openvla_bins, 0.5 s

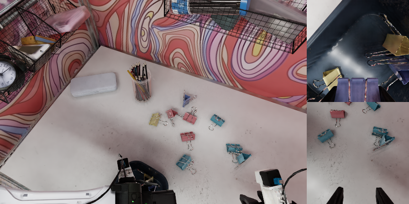R 261 252 514, -12 -11 99, 98 -16 10, 43. L -61 294 583, -6 38 92, 96 -23 15, 49. Camera 722, 0 -53 -85

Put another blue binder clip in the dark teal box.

128 128 128 128 128 128 117 128 134 137 128 128 128 104
